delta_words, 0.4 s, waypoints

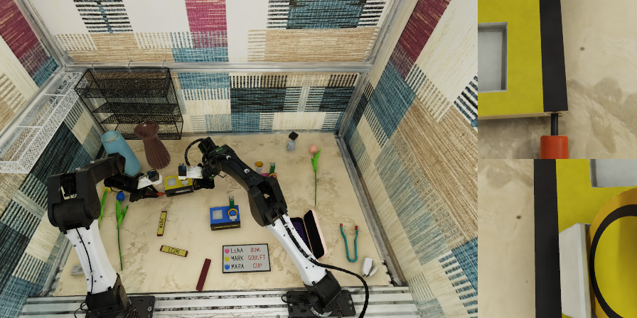R -187 854 539, -60 79 -10, -16 0 99, 13. L -349 857 507, 63 77 9, 15 0 -99, 13. Camera 887, -1 78 62, 100 1 0

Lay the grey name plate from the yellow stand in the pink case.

R left 1 down 3 near 2 close 13 L away 1 tipaway 0 close 13
